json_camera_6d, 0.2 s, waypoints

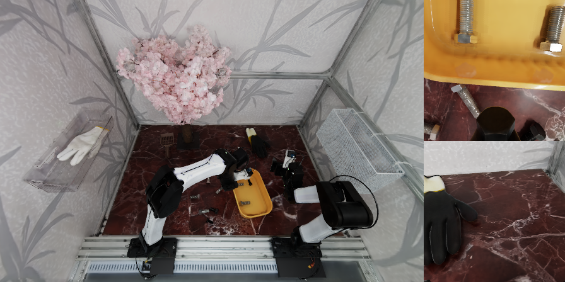R 380 108 922, 16 -50 85, 99 12 -12, 92. L 79 215 821, 13 61 78, 28 73 -62, 13. Camera 880, 1 -63 -77
{"right": {"position": [0.380, 0.108, 0.922], "rotation": [0.043, -0.856, -0.515, 0.986, 0.120, -0.116], "gripper": 0.092}, "left": {"position": [0.079, 0.215, 0.821], "rotation": [0.952, -0.297, 0.077, 0.279, 0.734, -0.619], "gripper": 0.013}}

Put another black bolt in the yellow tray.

{"right": {"position": [0.380, 0.108, 0.922], "rotation": [0.043, -0.856, -0.515, 0.986, 0.120, -0.117], "gripper": 0.092}, "left": {"position": [0.110, 0.205, 0.819], "rotation": [0.954, -0.292, 0.063, 0.267, 0.739, -0.619], "gripper": 0.000}}
